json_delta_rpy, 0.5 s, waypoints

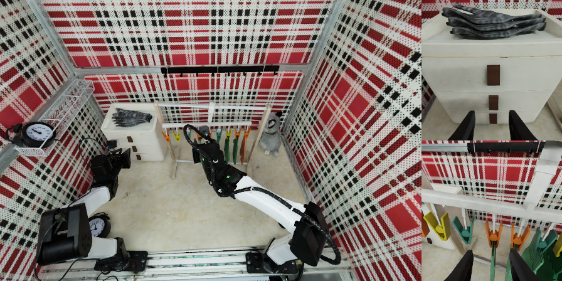R 367 -18 339, 94 28 -17, 29 -96 0, 41. L 422 363 198, 98 0 -20, -1 -100 -2, 36. Camera -122 -62 885, 67 1 -75, 1 -100 0

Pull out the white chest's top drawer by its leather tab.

{"right": {"position": {"x": 0.0, "y": 0.1, "z": 0.0}, "grip": 0.47}, "left": {"position": {"x": -3.8, "y": -1.8, "z": -0.2}, "rotation": {"roll": -1.1, "pitch": -1.5, "yaw": 0.5}}}
